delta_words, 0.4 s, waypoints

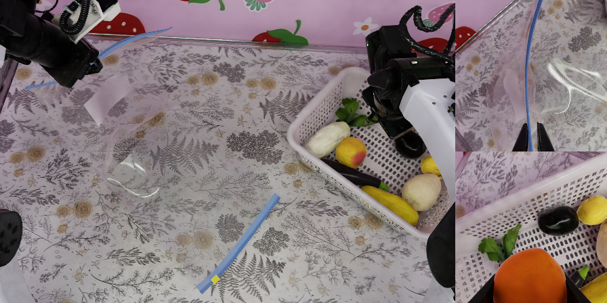R 336 682 455, 38 86 34, 46 14 -88, 56. L -204 527 440, 32 86 39, 72 5 -69, 8. Camera 839, 2 88 48, 100 -2 0

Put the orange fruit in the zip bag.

R left 154 up 10 near 36 tipnear 1 ccw 17 tipleft 1 close 41 L right 0 tipaway 0 close 8
